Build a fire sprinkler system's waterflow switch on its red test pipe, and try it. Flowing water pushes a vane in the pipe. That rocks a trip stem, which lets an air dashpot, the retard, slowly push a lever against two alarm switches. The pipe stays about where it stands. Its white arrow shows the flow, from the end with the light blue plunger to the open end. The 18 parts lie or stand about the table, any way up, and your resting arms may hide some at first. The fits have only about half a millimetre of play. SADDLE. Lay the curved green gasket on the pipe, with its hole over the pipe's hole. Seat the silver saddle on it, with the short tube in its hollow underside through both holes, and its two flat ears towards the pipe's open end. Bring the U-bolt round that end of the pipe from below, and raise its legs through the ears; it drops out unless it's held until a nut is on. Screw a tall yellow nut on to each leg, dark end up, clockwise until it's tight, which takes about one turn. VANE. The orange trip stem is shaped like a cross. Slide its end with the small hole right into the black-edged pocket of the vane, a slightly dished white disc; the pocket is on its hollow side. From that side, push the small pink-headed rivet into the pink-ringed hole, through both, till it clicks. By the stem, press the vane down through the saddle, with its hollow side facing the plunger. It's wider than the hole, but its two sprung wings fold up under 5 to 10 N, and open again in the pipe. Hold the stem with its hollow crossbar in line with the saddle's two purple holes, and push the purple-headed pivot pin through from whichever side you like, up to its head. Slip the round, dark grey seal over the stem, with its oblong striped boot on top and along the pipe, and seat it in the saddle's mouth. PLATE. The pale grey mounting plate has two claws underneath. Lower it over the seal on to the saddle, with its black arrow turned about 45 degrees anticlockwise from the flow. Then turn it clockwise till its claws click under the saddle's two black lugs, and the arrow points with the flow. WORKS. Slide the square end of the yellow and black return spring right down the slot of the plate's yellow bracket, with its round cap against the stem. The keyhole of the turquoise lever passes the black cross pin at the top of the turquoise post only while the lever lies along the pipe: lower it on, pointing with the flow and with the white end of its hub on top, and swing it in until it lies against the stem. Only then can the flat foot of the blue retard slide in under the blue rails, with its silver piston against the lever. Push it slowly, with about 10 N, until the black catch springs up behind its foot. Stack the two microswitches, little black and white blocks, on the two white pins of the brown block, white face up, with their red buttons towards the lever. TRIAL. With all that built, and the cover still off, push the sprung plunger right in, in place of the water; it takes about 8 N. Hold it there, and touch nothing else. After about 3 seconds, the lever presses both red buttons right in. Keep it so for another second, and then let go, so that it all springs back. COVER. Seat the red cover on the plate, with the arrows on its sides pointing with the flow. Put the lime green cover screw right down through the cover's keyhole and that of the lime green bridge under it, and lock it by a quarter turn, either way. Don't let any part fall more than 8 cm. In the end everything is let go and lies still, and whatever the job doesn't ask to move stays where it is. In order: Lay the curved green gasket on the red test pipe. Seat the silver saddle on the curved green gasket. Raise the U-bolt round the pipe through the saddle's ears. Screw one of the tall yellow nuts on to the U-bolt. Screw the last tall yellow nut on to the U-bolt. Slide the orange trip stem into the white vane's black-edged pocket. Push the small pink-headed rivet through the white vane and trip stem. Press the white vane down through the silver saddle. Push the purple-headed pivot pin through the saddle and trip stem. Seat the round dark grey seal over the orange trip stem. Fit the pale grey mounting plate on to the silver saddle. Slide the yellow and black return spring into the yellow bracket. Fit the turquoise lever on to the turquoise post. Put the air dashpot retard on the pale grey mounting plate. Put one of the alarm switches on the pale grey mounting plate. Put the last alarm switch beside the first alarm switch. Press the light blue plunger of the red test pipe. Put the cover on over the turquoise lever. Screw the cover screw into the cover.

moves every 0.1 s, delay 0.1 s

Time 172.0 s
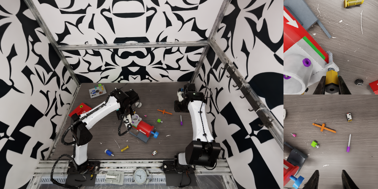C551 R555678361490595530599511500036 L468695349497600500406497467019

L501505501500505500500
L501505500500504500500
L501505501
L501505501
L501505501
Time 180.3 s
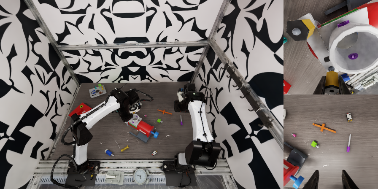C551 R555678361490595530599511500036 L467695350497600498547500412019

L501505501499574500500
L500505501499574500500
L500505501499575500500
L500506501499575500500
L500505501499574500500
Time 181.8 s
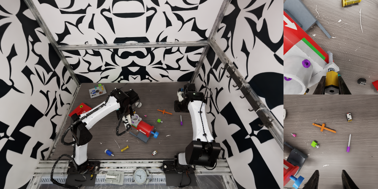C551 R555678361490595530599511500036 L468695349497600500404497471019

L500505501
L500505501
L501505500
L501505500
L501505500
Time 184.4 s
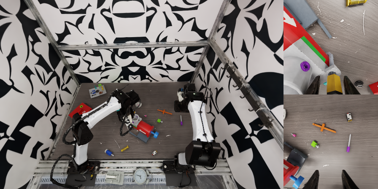C551 R555678361490595530599511500036 L468698350495600500409496459038

L499494498502431499500
L500494499502425499500
L500494499503422499500
L500494499503420499500
L500495499503419499500
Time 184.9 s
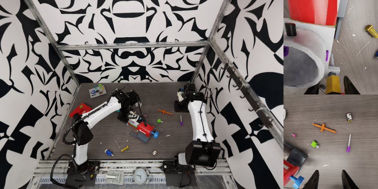C551 R555678361490595530599511500036 L468698350495600498467497406038

L500495500503419499500
L500495500503419499500
L500495500503419499500
L501495500503418498500
L501495500503418498500
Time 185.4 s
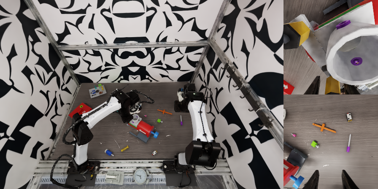C551 R555678361490595530599511500036 L467698350495600498558501419038

L501495500503418498500
L500495500503423499500
L500495500503427499500
L500495501503442499500
L500495500503455499500
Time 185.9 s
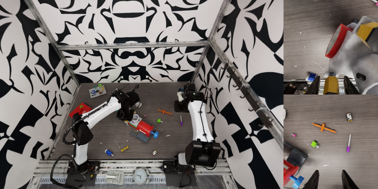C551 R555678361490595530599511500036 L467698350497600497600503496038

L500495501502472499500
L500495501502483499500
L500495501502491499500
L499495501502495499500
L500495501502497499500
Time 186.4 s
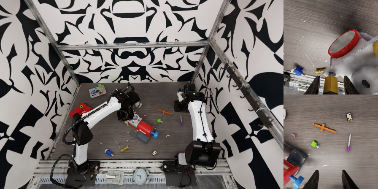C551 R555678361490595530599511500036 L467698350497600497597503525038

L500495501502498499500
L500495501
L500495500
L500495501
L499495501
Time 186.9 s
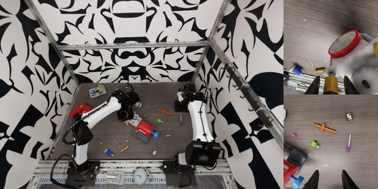C551 R555678361490595530599511500036 L467698350497600497596503528038

L499497501
hold
hold
hold
hold
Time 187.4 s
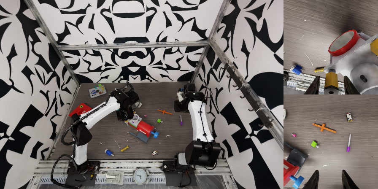C551 R555678361490595530599511500036 L467696350499600499596502528038

L500500501
L500498500
L500498500
L500498500
L499499500499500500495
L499499500499500501495
L499500499499500501494
L499501499499500501494
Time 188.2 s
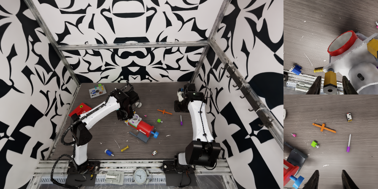C551 R555678361490595530599511500036 L467695350499600500596501528033

L498503499499500501494
L499503499499500501494
L499503499499500501494
L499503499499500501494
L499503500499500501494
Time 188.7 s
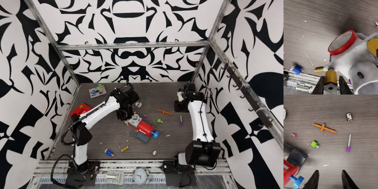C551 R555678361490595530599511500036 L467695350499600499596501528022

L500503500499500500494
L501503501499500500494
L501503501500500500495
L501503500500500500495
L500503500499506500507
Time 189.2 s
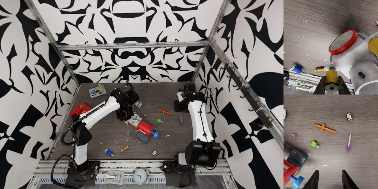C551 R555678361490595530599511500036 L466695350499600499596501528019

L501503501499511500500
L501503501499526500500
L501503501499538500500
L501503501499552500500
L501504501499561500500
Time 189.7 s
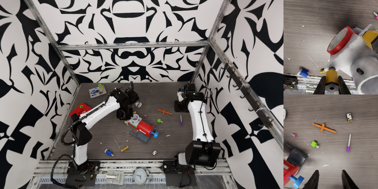C551 R555678361490595530599511500036 L467695350499600499600501504019

L501504501498567500500
L501504501498570500500
L501504500498572500500
L501505501498573500500
L501505501498573500500
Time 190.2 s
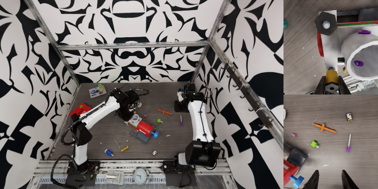C551 R555678361490595530599511500036 L467695350498600499574501433019

L501505501498574500500
L501505501498574500500
L501505501498574500500
L501505500498574500500
L501505501498573500500
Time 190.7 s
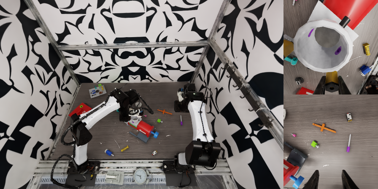C551 R555678361490595530599511500036 L468695350497600499497499400019

L501504501498573500500
L501505500498574500500
L501505500498569500500
L501505501498565500500
L501504500499551500500
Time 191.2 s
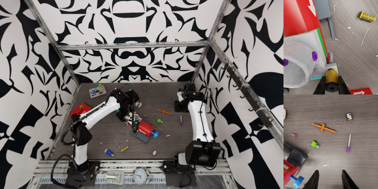C551 R555678361490595530599511500036 L468696349497600500423497436019

L501504500499540500500
L501504500499525500500
L501504501499515500500
L501504501499508500500
L501504500500505500500
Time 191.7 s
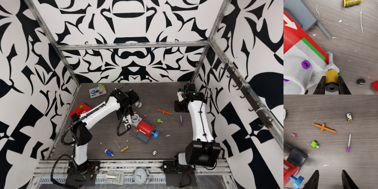C551 R555678361490595530599511500036 L468696349497600500405497469019

L501504500500503500500
L501504500
L501504500
L501504500
L501504500
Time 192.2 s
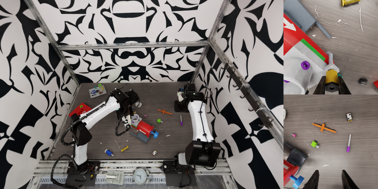C551 R555678361490595530599511500036 L468696349497600500404497473019

L501504500
L501503500
L501503500
L501503500
L501503500499500500519
L501503501499500500519
L501502500499499500512
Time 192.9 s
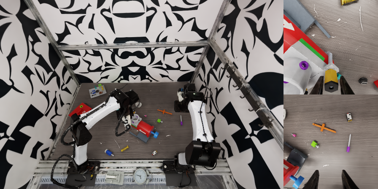C551 R555678361490595530599511500036 L468697349496600500404496473031

L501499500
L501497499
L500497499
L500497499500493499500
L501497499500487499500
L501497499501470499500
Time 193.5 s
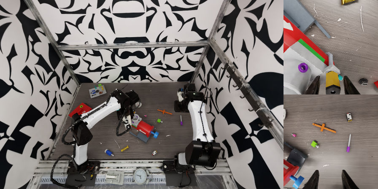C551 R555678361490595530599511500036 L468698349496600500404496471038

L501497499501455499500
L501497499501440499500
L501497499501431499500
L500497499502424499500
L500497499502421499500
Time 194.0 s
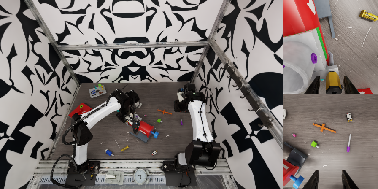C551 R555678361490595530599511500036 L468698350496600500435497424038

L500497499502419499500
L500497499502419499500
L500497499502418499500
L500497499502418499500
L500497499502418499500
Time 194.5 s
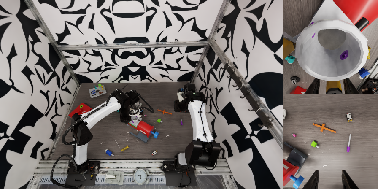C551 R555678361490595530599511500036 L468698350496600499523500403038

L500497499502418499500
L500497499502418499500
L500497499502418499500
L500497499502422499500
L500497499502426499500
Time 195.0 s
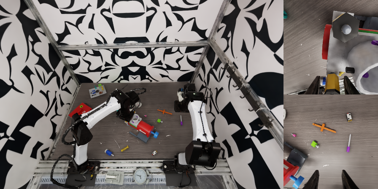C551 R555678361490595530599511500036 L467698351497600499596502471038

L499497499501441499500
L499497499501455499500
L499497499501471500500
L499497500501483500500
L499497500501490500500
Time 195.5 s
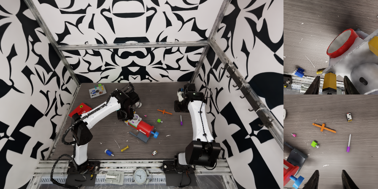C551 R555678361490595530599511500036 L467698350499600498598502521038

L498497500501494500500
L498497500501496500500
L499497500
L499497500
L499497500
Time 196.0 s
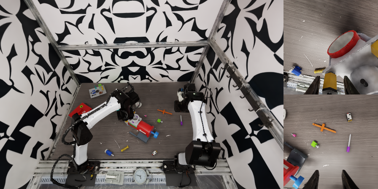C551 R555678361490595530599511500036 L467698350499600498596502527038

L499497500
L499497500
L499497500
L499497500
L499497500
L499497500501501500495
L499497501501501500495
L499497500501501500494
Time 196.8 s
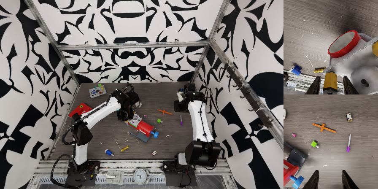C551 R555678361490595530599511500036 L467698350498600498596502528035

L500497501501501500494
L500497501501500499494
L500498500501500499494
L500498500500500499494
L501499500500500499494
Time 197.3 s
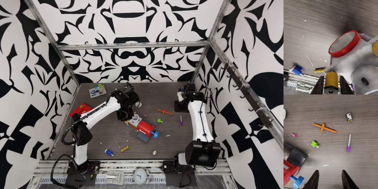C551 R555678361490595530599511500036 L466697350498600499596502528024

L501502501500500500494
L501502501500500500494
L501502501500500500494
L501502501500500500495
L501502501500500500495
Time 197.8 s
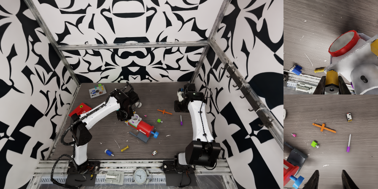C551 R555678361490595530599511500036 L466696350499600499596502528019

L501502501499506500507
L501502501499511500500
L501502500499526500500
L501502501499538500500
L501502501499552500500
L501502501498561500500
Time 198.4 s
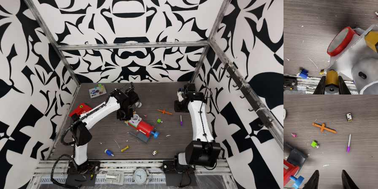C551 R555678361490595530599511500036 L467696350498600499600502504019

L501503501498567500500
L501503501498570500500
L501503501498571500500
L501504500498572500500
L501504500498573500500
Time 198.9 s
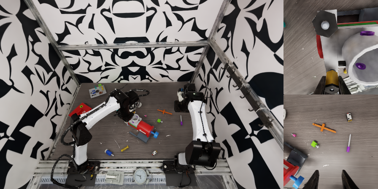C551 R555678361490595530599511500036 L467697350498600499574501432019

L501504500498573500500
L501504500498574501500
L501504499498574501500
L501504499497574501500
L501505499497574501500
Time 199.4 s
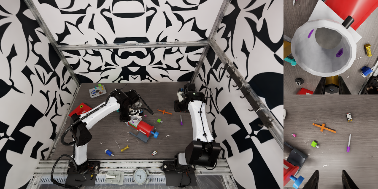C551 R555678361490595530599511500036 L468697350497600500497500400019

L500505499497574501500
L501505499497574501500
L501505499497569501500
L501505499497565501500
L501505499498551500500
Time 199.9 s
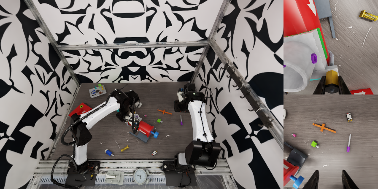C551 R555678361490595530599511500036 L468697350497600500423498436019

L501504499498539500500
L501504499498525500500
L501504499498515500500
L501504499499508500500
L501504499499505500500
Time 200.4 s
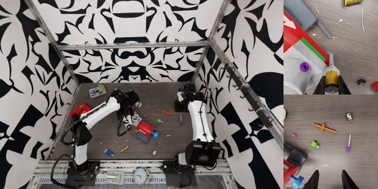C551 R555678361490595530599511500036 L468697349497600501405497469019

L501504499499503500500
L501504499499503500500
L501504499
L501504499
L501504499
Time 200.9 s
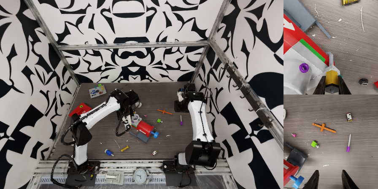C551 R555678361490595530599511500036 L468697349497600501404497473019

L500504499
L500503499
L500503500
L500503500
L500503500
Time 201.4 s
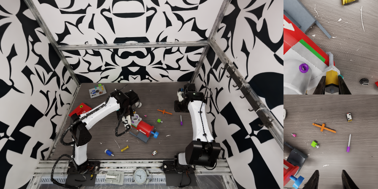C551 R555678361490595530599511500036 L468697349497600501404498473019

L500503500
L500503500
L500503500
L500503500
L500503500
L500503500499499501519
L500503500499499501519
L500501500499499500512
L500495499
L500493498
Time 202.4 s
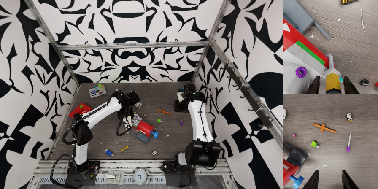C551 R555678361490595530599511500036 L468700349495600500404495473037

L500493499
L500493499501493499500
L500493499501487499500
L500494499501471499500
L500493498502457499500
L500493499502442499500
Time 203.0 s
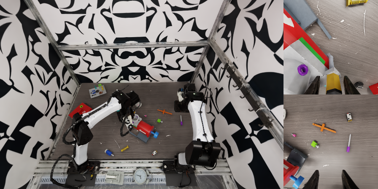C551 R555678361490595530599511500036 L468700349495600499409495458038

L501493500503432499500
L502494501504426498500
L503494502504422498500
L502494502504421498500
L502494502504420498500
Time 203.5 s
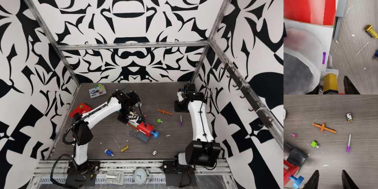C551 R555678361490595530599511500036 L467700349494600497468496405038

L502494502504420498500
L502494502504420498500
L502494502504419498500
L502494502504419498500
L502494502504419498500
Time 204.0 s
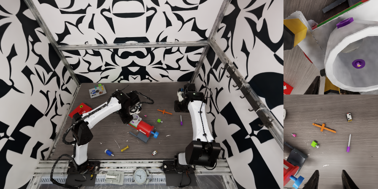C551 R555678361490595530599511500036 L467700350495600497559500419038

L501494502504419498500
L501493502504424498500
L502493503505428498500
L502494504505443498500
L501494503504456498500
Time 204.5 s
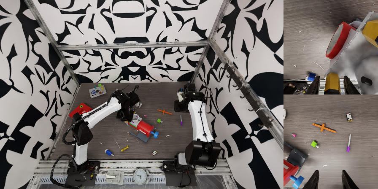C551 R555678361490595530599511500036 L466699349496600496600503496038

L501493503503472498500
L500493502503484498500
L500493502503492499500
L500493502502496499500
L500493502502498499500
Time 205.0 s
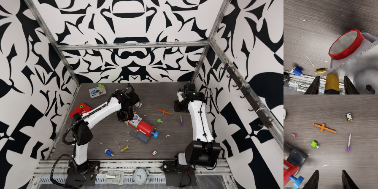C551 R555678361490595530599511500036 L466699349497600497597504526038

L500493502502499498500
L500493502
L500494502
L500494502
L500495502
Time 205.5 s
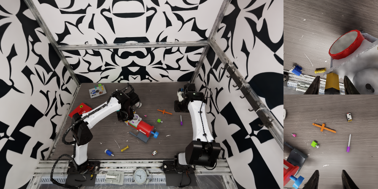C551 R555678361490595530599511500036 L466699349498600497596503527038

L500497502
hold
hold
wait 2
L501501500500501500495
L500501500500500501495
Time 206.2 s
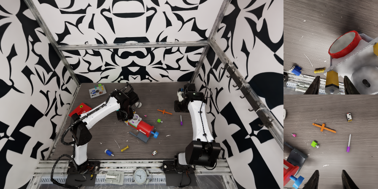C551 R555678361490595530599511500036 L466698350499600498596502528037

L500501500500500501494
L500501500500500501494
L500501500500500501494
L500501499500500501494
L500501499500500501494
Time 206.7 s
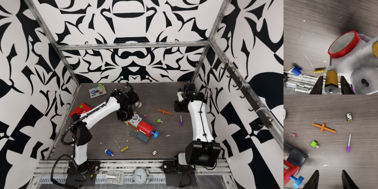C551 R555678361490595530599511500036 L467697350499600499596501528026

L499502499500500501494
L499502500500500501494
L499501500500500501494
L499501500500500501494
L499501500500500501495
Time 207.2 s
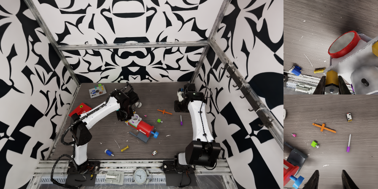C551 R555678361490595530599511500036 L467697350499600499596501528019

L499501500500500501495
L499501500500505501507
L499501500500510501500
L500501500499525500500
L500501500499537500500
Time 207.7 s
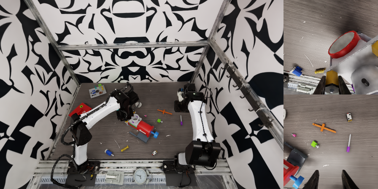C551 R555678361490595530599511500036 L466697350499600499597501523019

L500501500499551500500
L500502500499561500500
L500502500499562500500
L500502500499561500500
L500502500499549500500
